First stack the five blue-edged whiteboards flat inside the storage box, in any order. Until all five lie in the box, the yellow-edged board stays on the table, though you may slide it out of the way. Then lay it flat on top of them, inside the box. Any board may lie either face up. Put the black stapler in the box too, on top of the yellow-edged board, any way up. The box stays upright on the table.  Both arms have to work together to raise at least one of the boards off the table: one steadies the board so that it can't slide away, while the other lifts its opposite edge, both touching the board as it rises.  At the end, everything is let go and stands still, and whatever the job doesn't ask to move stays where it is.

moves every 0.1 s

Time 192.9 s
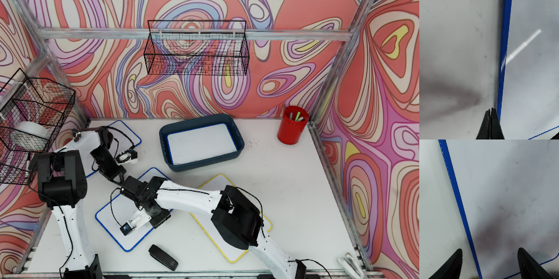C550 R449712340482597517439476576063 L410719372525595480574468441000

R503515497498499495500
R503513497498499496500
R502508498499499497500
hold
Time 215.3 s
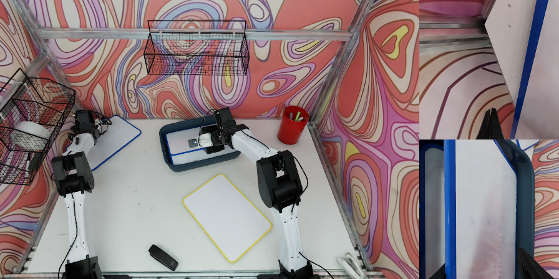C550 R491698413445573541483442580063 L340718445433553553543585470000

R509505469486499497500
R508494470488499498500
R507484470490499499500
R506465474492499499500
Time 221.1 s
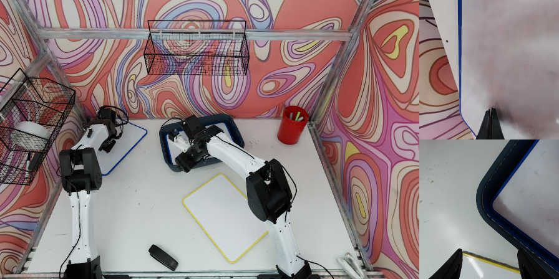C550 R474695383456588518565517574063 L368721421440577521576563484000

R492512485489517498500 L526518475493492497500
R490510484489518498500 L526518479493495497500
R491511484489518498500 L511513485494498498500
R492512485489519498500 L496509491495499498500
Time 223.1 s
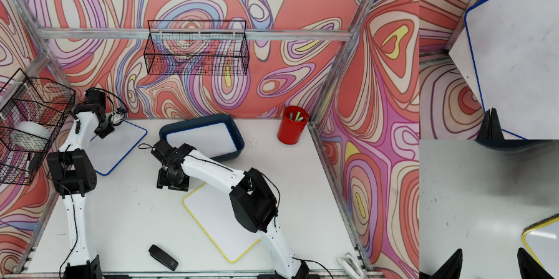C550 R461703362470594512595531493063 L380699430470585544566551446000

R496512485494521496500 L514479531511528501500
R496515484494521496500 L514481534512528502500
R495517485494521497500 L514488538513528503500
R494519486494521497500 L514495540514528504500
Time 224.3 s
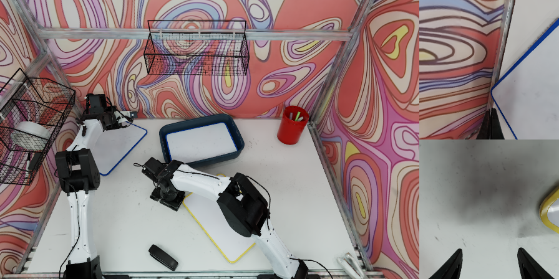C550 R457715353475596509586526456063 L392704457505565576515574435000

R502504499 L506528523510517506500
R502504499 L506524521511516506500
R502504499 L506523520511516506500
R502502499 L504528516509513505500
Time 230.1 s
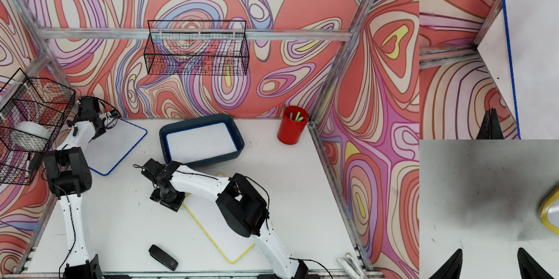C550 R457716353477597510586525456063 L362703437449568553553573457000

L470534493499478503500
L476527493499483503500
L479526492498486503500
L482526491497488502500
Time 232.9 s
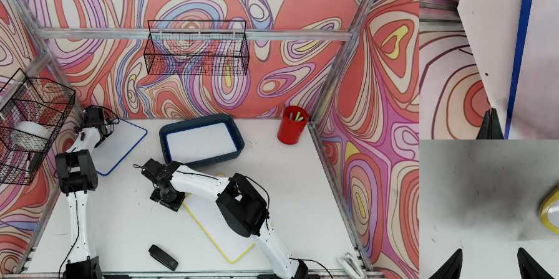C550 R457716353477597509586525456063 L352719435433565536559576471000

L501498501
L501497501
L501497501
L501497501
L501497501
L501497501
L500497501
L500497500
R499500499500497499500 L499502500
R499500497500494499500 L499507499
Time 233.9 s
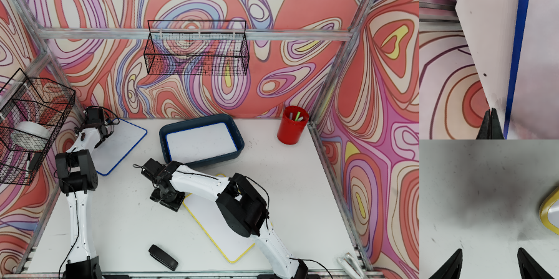C550 R457716353477597509587525457063 L352720435433565536558576471000

R497501496500490499500 L499510499
R497501495500488498500 L499510500
R496501495500486498500 L499507502
R496501494500485498500 L499510501
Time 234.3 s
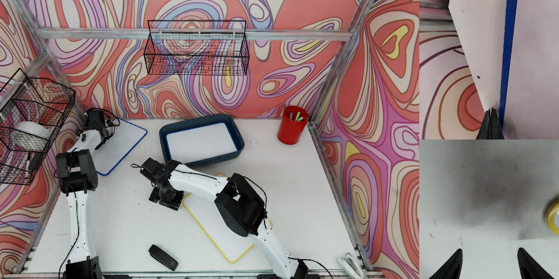C550 R456716352477597507591524466063 L351722435433564537558576472000

R496501493500485498500 L499511500
R496501492500484499500 L500513499
R495501491499484499500 L501517495496500498500
R495501491499484499500 L503522491494500497500
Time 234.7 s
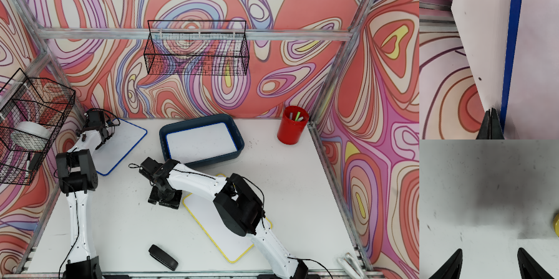C550 R455716351477597504595523479063 L351722435433564538558577473000

R494501491499484499500 L509529483490499494500
R495501490500484499500 L514537475487497491500
R495501490500484499500 L519534470487495490500
R495501490500484499500 L522531466487493489500
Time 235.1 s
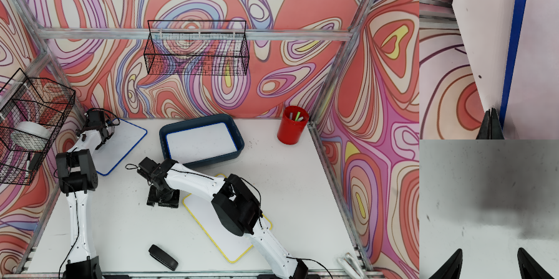C550 R454716350477597501597523493063 L352722434433565536560576476000

R494501491499484499500 L529528460485490487500
R495501491499484499500 L535525457485488485500
R496501490499484499500 L543522455486485482500
R497501489499484500500 L550518454488483481500
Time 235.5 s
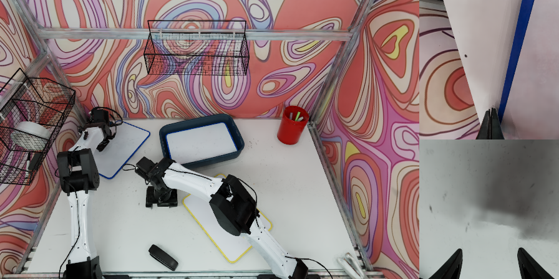C550 R452716349477597498597523506063 L359722427435571526569570481000

R497501490499488500500 L541518462489487484500
R496501491499489500500 L542517463491486488500
R495501492499488500500 L543515464493485491500
R496501492499490500500 L537514468494487493500
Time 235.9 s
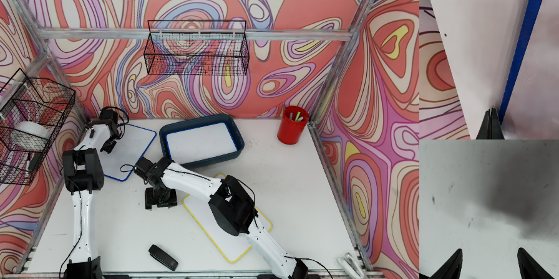C550 R451715348478597495596523516063 L369722420437576517575565489000

R496501491499489500500 L539514470493489494500
R497501490499487500500 L537513472493490494500
R495501490499485501500 L533513476494493494500
R495501489499485501500 L532513481494496494500
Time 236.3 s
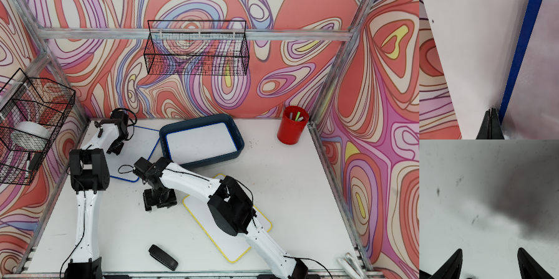C550 R451715347478597492594523526063 L377722417436576512576565495000

R495501489499484501500 L516507486495498495500
R495501489499484501500 L500502490496498496500
R495501490499485501500 L490499491496498496500
R495501490499487501500 L488496493496499496500
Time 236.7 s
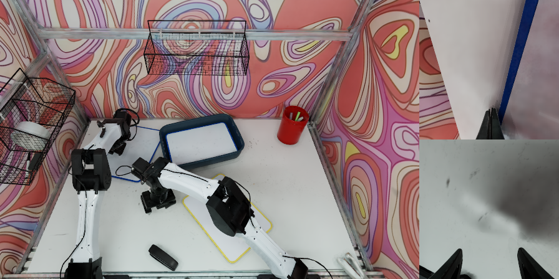C550 R449715346478597490589524539063 L379722416437577512577563495000

R496501491499490500500 L486484493496499496500
R497501492499494500500 L486473493496499498500
R498501493499496500500 L496467493497504497500
R499501494498497500500 L506468490496509496500
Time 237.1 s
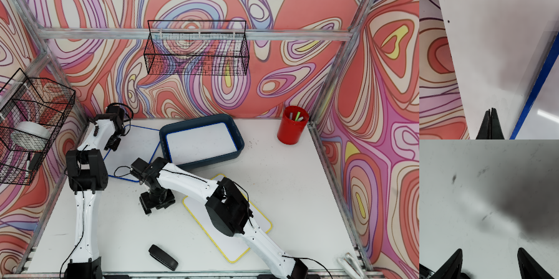C550 R449715345478597489587524543063 L376716417439579512579561494000

R499501494 L513469486495513494500
R498501495 L516465489497515494500
R498501495 L518461488499516494500
R498501496 L519461485500517494500
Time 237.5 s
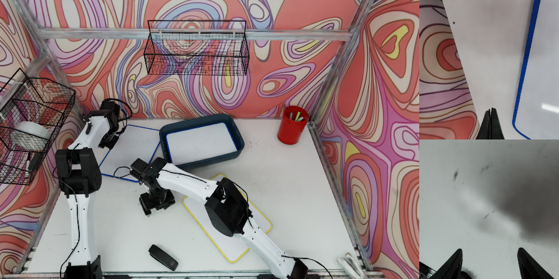C550 R449716344479597487586525545063 L379706412446582517580557482000

R499500498 L520462482500518495500
L522464479501519495500
L523466478501520495500
L522470478501519496500
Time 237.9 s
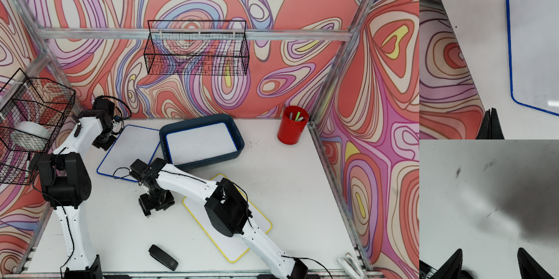C550 R448716343479597486586525545063 L384694404453584527579554469000

L522473476502519496500
L523477472502520497500
L521481473502519497500
L523481474503521497500
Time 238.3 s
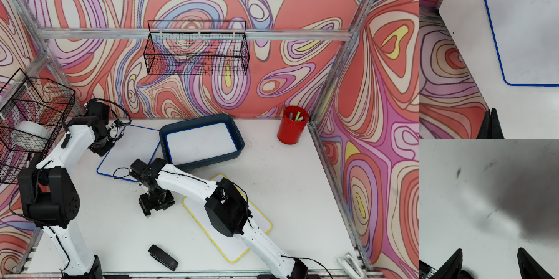C550 R448716343479597486586525545063 L389687394461585536573552457000

L524483474504523498500
L520490481503518498500
L520492493504520499500
L521494505505522499500
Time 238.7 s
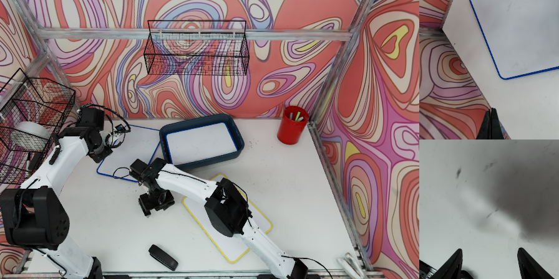C550 R448716343479597486586525545063 L394682388469583546565554447000

L520501520504523499500
L519500535505522500500
L516499540505518500500
L513503546505516500500
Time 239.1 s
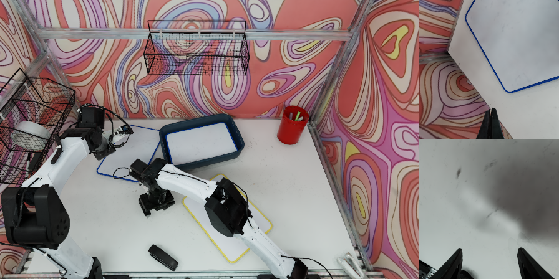C550 R448716343479597486586525545063 L398682395477581554554557438000

L512506549504515500500
L511507550504514500500
L510508552504514500500
L510510551505514501500
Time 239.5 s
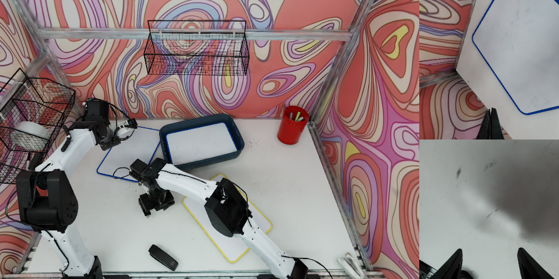C550 R448716343479597486586525545063 L400685410483579559545560434000

L510511550505514501500
L510513549505514501500
L510514550505514501500
L509515549505514501500
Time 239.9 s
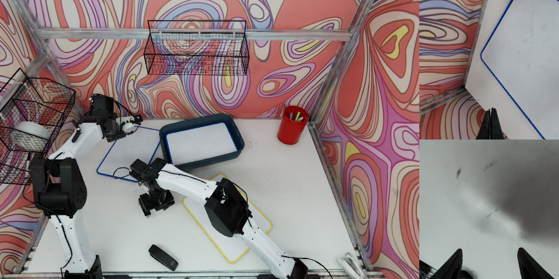C550 R448716343479597486586525545063 L403688424489576565535564432000

L508518548506514502500
L507521547506515502500
L506522546506514502500
L505524546506514503500
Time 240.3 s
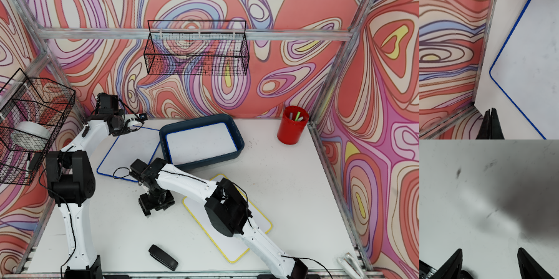C550 R448716343479597486586525545063 L405694438495572569525568431000

L504525545507515503500
L505527543507515504500
L505530541507515504500
L505532540508515504500
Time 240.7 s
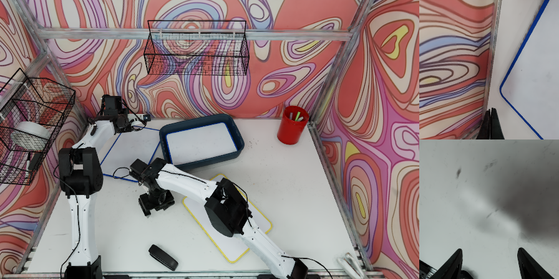C550 R448716343479597486586525545063 L406701450500567574512574433000

L505531537508515504500
L503524527506512503500
L502522521505510502500
L502519517504508502500
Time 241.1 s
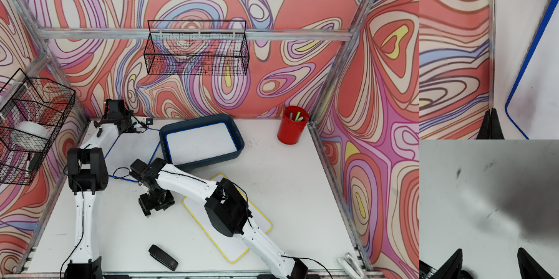C550 R448716343479597486586525545063 L407708458505563577503577437000

L501519517504507501500
L501522514503506501500
L500524511501505500500
L500522509501505500500
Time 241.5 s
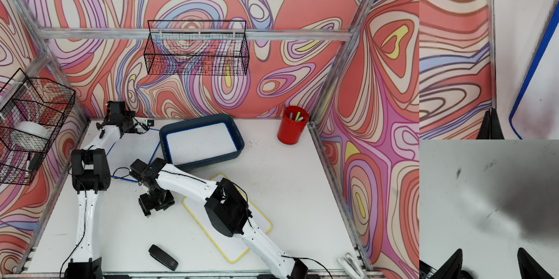C550 R448716343479597486586525545063 L408712461507561579499579439000

L500519509501504499500
L500518508501504499500
L500518509501504499500
L500520508501504499500
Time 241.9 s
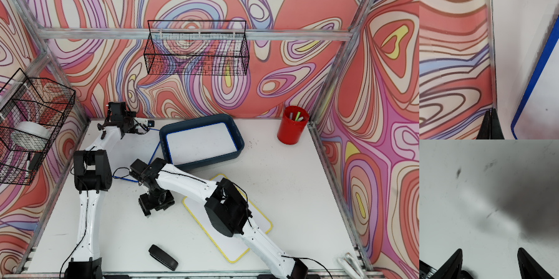C550 R448716343479597486586525545063 L408714463509560580496580440000

L499518505500503499500
L499517503
L499513502
L499512503
L499514502
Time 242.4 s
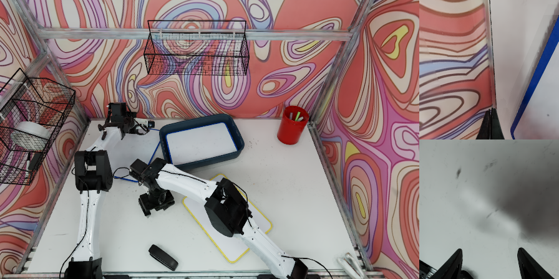C550 R448716343479597486586525545063 L408715464509559580495581441000

L499514502
L499514501
L500509500
L501503500
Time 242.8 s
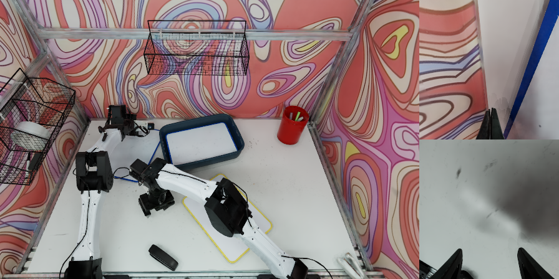C550 R448716343479597486586525545063 L407719464511560579496580440000

L502497500
L501496501
L501496501
L501496501
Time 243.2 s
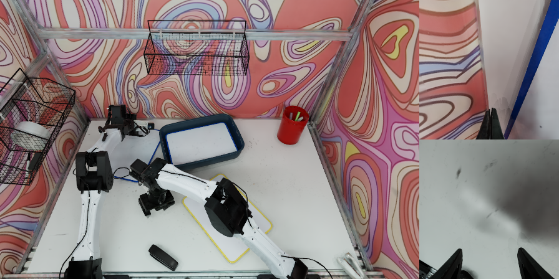C550 R448716343479597486586525545063 L407719464511560579496580440000

L500498500
hold
hold
R500500501501504500500 L496499500502503500500
R500500502501507500500 L492499500504507500500
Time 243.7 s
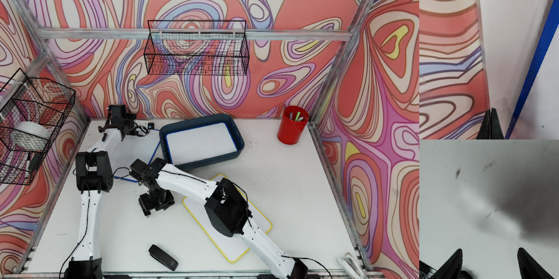C550 R448716344479597487586525544063 L408718465512559580495581441000

R502500503500512499500 L488500500506509500500
R503500504500515499500 L484502498506511500500
R503497504501516500500 L489506498505508500500
R503495504501516500500 L496508500504506500500
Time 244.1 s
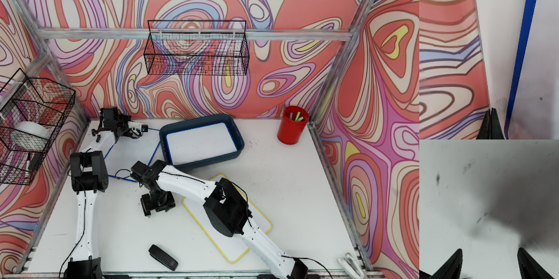C550 R450719344481597488592522532063 L402719465518555582491584446000

R502490505502517501500 L504512500502504500500
R501485507502517502500 L505516499
R503485507503517502500 L505522498
R504485506503517502500 L504526496497501499500
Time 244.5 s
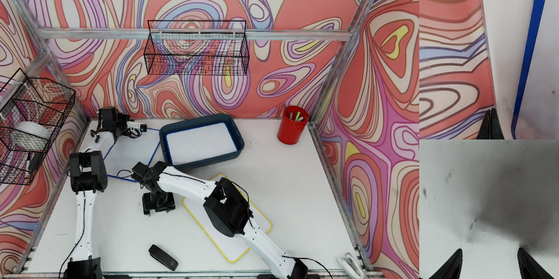C550 R450720345480598491596521518063 L401718466520551584490586450000

R504485505503517502500 L504529495496501499500
R504485506503517502500 L504528495496501499500
R504485506502517502500 L505534490492501499500
R504484505502517502500 L505542484488500498500
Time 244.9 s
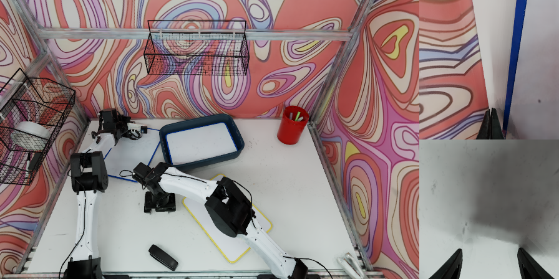C550 R451720346480598495598520504063 L402720466520552583490585449000

R504484505502517502500 L500544477485498499500
R505484505503518503500 L495549470481495499500
R505484506503518503500 L490548463478492500500
R505484506503518503500 L487548458476489500500
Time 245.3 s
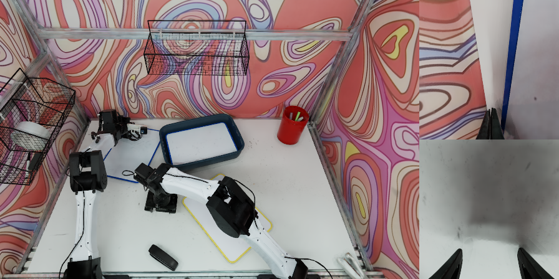C550 R452720347480598499597520488063 L401721464518553583491584447000

R504484507503517503500 L481547449473485501500
R504484507503517503500 L476545443471482501500
R505484506503517503500 L472541438469479500500
R506484506503517504500 L468537434468477499500
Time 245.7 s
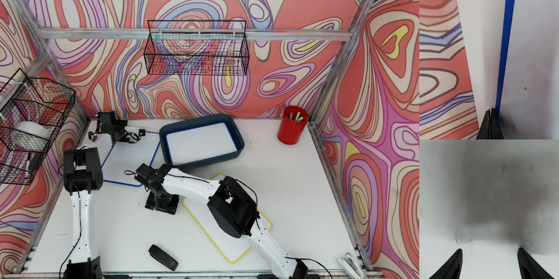C550 R453720348480598502594520474063 L397721455509562578496578438000

R505484505503513503500 L473538443472481499500
R503484505503509503500 L478538451475485499500
R503484506503510504500 L477534448475483499500
R504484506503512504500 L475528439473479498500
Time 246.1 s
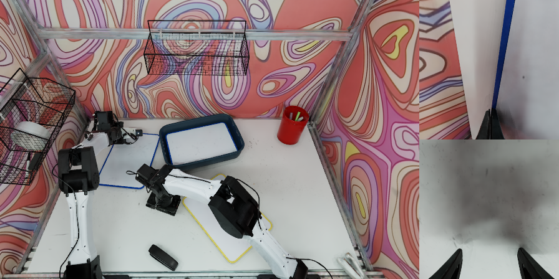C550 R454720348480598504591520465063 L393721448501569572505572431000

R505484507503515504500 L472525429471476497500
R506484507503517504500 L472520426471474496500
R507484506503516504500 L475518425471474495500
R508485505503515503500 L479516425472474494500
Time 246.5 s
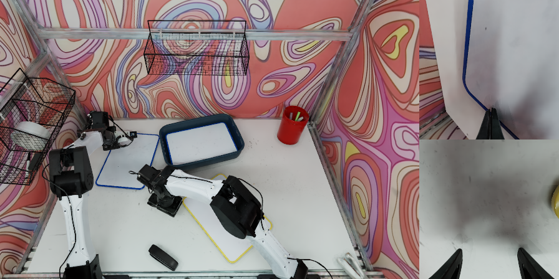C550 R456720349480598507585521453063 L386721434490581558522559422000

R506485505503511503500 L484516424472474493500
R504484505503507503500 L489516423472475492500
R503485504503504503500 L493516436477481494500
R503485504503503502500 L496515434477481493500
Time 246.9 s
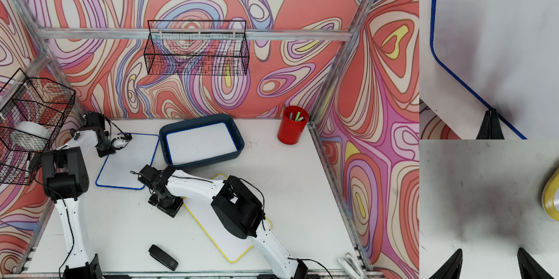C550 R456720349480598509582522448063 L383721421486589543540545420000

R503485504503502502500 L498515431476480492500
R503485504503502502500 L499514438478483493500
R503486503503501502500 L502513434477483492500
R501489503 L504513429476481491500
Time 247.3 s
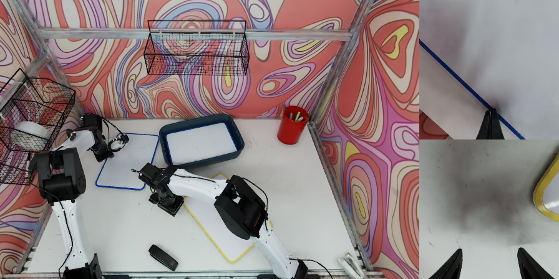C550 R457716350479597511581524447063 L382721411487594533554534423000

R500495501 L505513436478485492500
L507513434478483491500
R500503500 L509512433479481489500
R500503500 L514512425481478490500
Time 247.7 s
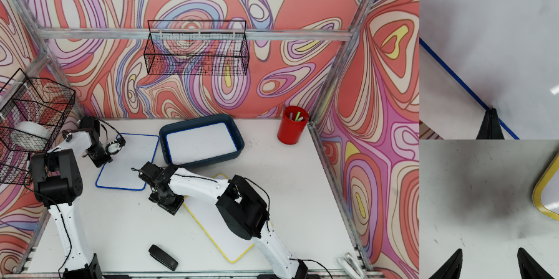C550 R457715351478597512581525447063 L383721400489597523567524430000

R500503499 L518512421484477491500
R500503499 L518512431486481494500
R500502499 L518512439487483495500
R500502499 L518512446489485496500
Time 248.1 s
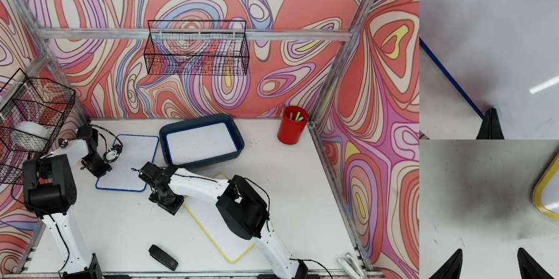C550 R457715351478597512581525447063 L386721386491598518580518442000

L520512447488489497500
L524512450487494497500
L513510465488496498500
L501508475488498498500
